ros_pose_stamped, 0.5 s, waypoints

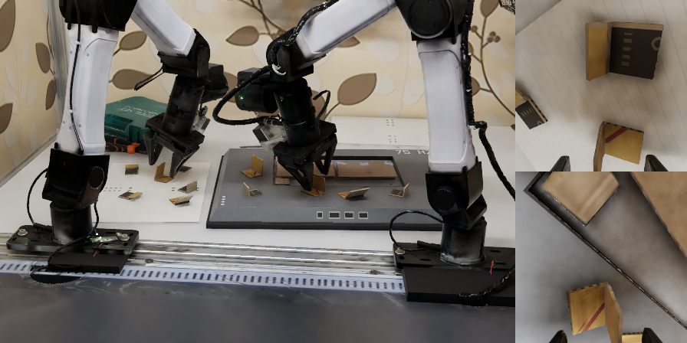R 191 -76 69, 29 -23 -93, 72 -58 37, 44. L 307 226 34, 13 34 -93, -32 -87 -37, 46. Camera -973 -93 534, 93 10 -37, 10 -99 0
right_pose: {position: {x: 0.1913, y: -0.0759, z: 0.0689}, orientation: {x: 0.886, y: 0.423, z: 0.083, w: 0.171}}
right_gripper: {position: 0.0445}
left_pose: {position: {x: 0.3068, y: 0.2258, z: 0.0338}, orientation: {x: -0.967, y: 0.173, z: -0.034, w: 0.183}}
left_gripper: {position: 0.0464}

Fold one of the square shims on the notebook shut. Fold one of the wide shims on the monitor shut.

right_pose: {position: {x: 0.1961, y: -0.0715, z: 0.0521}, orientation: {x: 0.886, y: 0.423, z: 0.086, w: 0.169}}
right_gripper: {position: 0.0442}
left_pose: {position: {x: 0.3085, y: 0.2253, z: 0.0198}, orientation: {x: -0.966, y: 0.177, z: -0.037, w: 0.183}}
left_gripper: {position: 0.0450}
